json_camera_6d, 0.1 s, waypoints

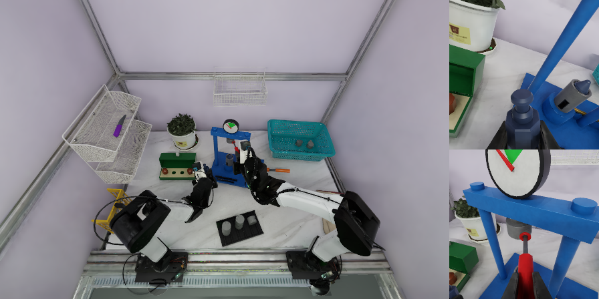R 60 16 796, -29 -60 75, 96 -22 20, 14. L -83 107 885, 6 -57 82, 94 -23 -23, 26. Camera 869, 0 -63 -77
{"right": {"position": [0.060, 0.016, 0.796], "rotation": [-0.044, -0.771, -0.636, 0.956, -0.218, 0.198], "gripper": 0.014}, "left": {"position": [-0.083, 0.107, 0.885], "rotation": [-0.322, -0.790, -0.522, 0.945, -0.233, -0.231], "gripper": 0.026}}

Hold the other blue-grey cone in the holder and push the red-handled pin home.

{"right": {"position": [0.061, 0.016, 0.796], "rotation": [-0.042, -0.769, -0.638, 0.956, -0.217, 0.199], "gripper": 0.000}, "left": {"position": [-0.055, 0.066, 0.869], "rotation": [-0.225, -0.717, -0.660, 0.948, -0.004, -0.319], "gripper": 0.016}}
